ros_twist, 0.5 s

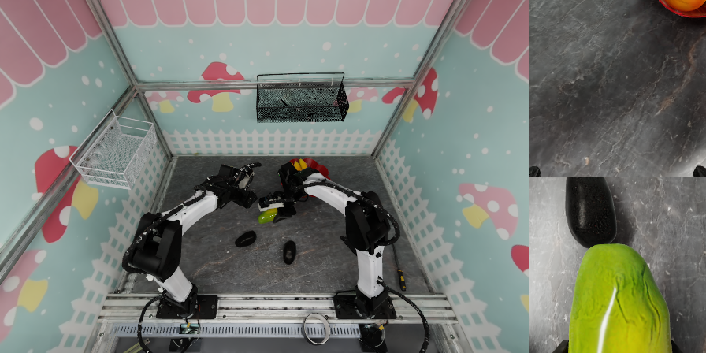R 310 5 107, -17 54 -82, 94 33 2, 51. L 399 117 131, 52 -39 -76, -58 -82 2, 84. Camera -131 36 890, 63 0 -77, 0 -100 0

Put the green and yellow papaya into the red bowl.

right_twist: {linear: {x: 0.181, y: -0.147, z: 0.130}, angular: {x: 0.29, y: 0.10, z: -0.69}}
right_gripper: {position: 0.010}
left_twist: {linear: {x: -0.243, y: 0.065, z: -0.034}, angular: {x: 0.00, y: -0.01, z: -0.26}}
left_gripper: {position: 0.085}
